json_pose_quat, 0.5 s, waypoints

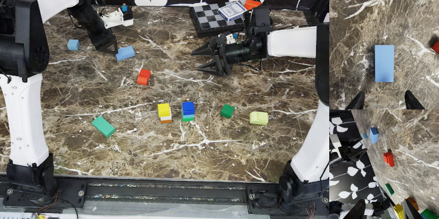R 370 -85 108, 14 88 -45, -31 -39 -87, 50. L 462 192 69, 15 -30 -94, -90 -43 0, 54. Camera -152 -1 689, 52 2 -86, 3 -100 0
{"right": {"position": [0.370, -0.085, 0.108], "rotation": [0.525, -0.833, 0.172, 0.026], "gripper": 0.050}, "left": {"position": [0.462, 0.192, 0.069], "rotation": [0.090, 0.834, -0.524, 0.145], "gripper": 0.054}}

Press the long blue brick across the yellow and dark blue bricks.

{"left": {"position": [0.468, 0.182, 0.024], "rotation": [0.090, 0.832, -0.528, 0.145], "gripper": 0.055}}
